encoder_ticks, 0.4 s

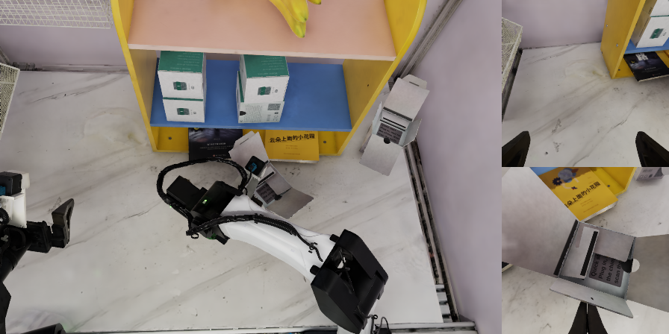R joints 53 111 87 -65 45 87, 311 -81 129, 56 -42 -71, -58 -82 2, 0. L joints 14 38 42 -36 20 12, 257 304 244, 87 -14 -48, -16 -99 0, 94. Camera -4 -15 950, 42 -8 -90, -3 -100 8
2646,3305,3037,1310,2557,3038,0,2211,2483,2529,1639,2281,2181,94

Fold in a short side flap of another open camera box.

2594,3276,2915,1468,2610,2962,0,2211,2483,2529,1639,2281,2181,94
